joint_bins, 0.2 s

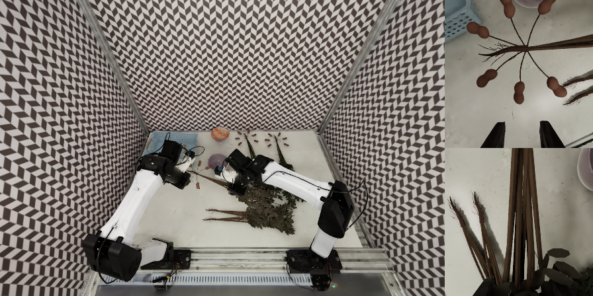R joints 50 102 88 -56 -6 -17, 253 23 150, 13 33 -94, 93 -37 0, 51. L joints -14 73 73 -70 2 16, 262 235 207, 31 -12 -94, -50 -87 -5, 33. Camera -115 55 888, 63 2 -78, 0 -100 -2

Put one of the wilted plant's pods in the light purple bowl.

128 128 128 128 128 128 127 128 132 109 151 128 128 86
